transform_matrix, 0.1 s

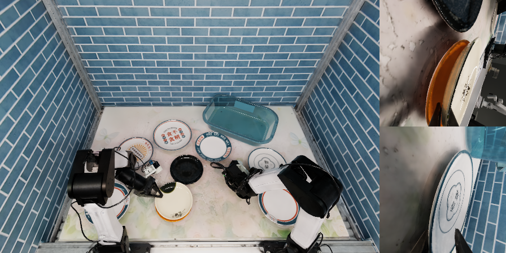R 305 -250 25, 62 -61 -50, 33 -37 87, 30. L 210 187 34, -25 -75 -61, -21 -57 79, 5. Camera -127 67 878, 64 -1 -77, -1 -100 0
right matrix: 0.717 0.328 0.615 0.305 0.696 -0.374 -0.613 -0.250 0.030 0.868 -0.497 0.025; gripper: 0.030
left matrix: 0.945 -0.215 -0.248 0.210 -0.327 -0.573 -0.751 0.187 0.019 0.791 -0.612 0.034; gripper: 0.005

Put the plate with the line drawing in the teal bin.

right matrix: 0.705 0.350 0.617 0.308 0.709 -0.354 -0.610 -0.252 0.005 0.867 -0.498 0.025
left matrix: 0.945 -0.206 -0.253 0.208 -0.326 -0.581 -0.745 0.188 0.006 0.787 -0.616 0.029; gripper: 0.000
